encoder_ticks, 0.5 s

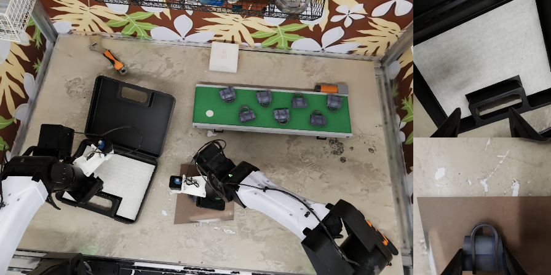R joints 47 108 65 -30 -15 -41, 228 14 30, -1 39 -92, 100 0 -2, 45. L joints 3 72 46 -55 7 36, 224 298 90, 15 -11 -98, -57 -82 1, 55. Camera 62 -3 875, 37 2 -93, 8 -100 1
2582,3273,2784,1702,1877,1586,45,2079,2865,2573,1428,2127,2459,55

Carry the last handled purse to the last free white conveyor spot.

2513,3317,2956,1619,1920,1719,34,2079,2865,2573,1428,2127,2459,54
